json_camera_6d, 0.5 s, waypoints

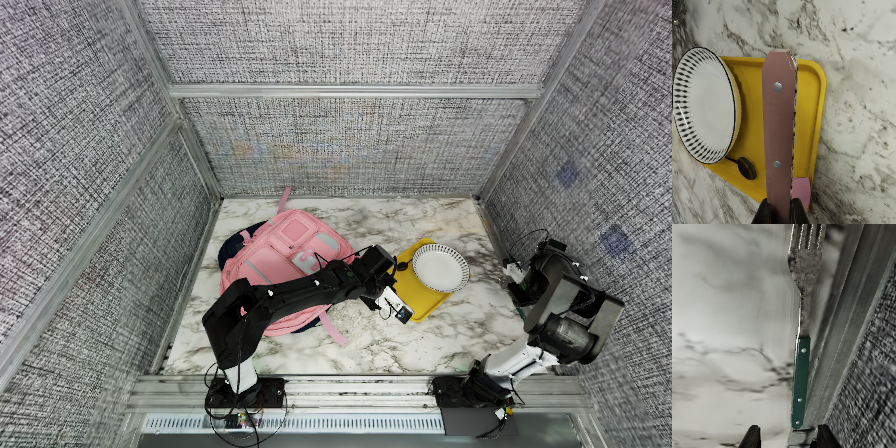R 574 242 862, 20 63 75, 97 -25 -4, 30. L 160 200 797, 62 35 70, -57 81 10, 10. Camera 886, 0 -64 -77
{"right": {"position": [0.574, 0.242, 0.862], "rotation": [-0.160, -0.735, 0.659, 0.967, -0.250, -0.043], "gripper": 0.030}, "left": {"position": [0.160, 0.200, 0.797], "rotation": [0.532, 0.465, -0.708, -0.572, 0.813, 0.104], "gripper": 0.010}}

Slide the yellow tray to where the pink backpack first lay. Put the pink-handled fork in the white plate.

{"right": {"position": [0.595, 0.236, 0.869], "rotation": [-0.168, -0.746, 0.645, 0.949, -0.300, -0.100], "gripper": 0.030}, "left": {"position": [0.175, 0.200, 0.793], "rotation": [0.490, 0.478, -0.729, -0.571, 0.808, 0.146], "gripper": 0.000}}
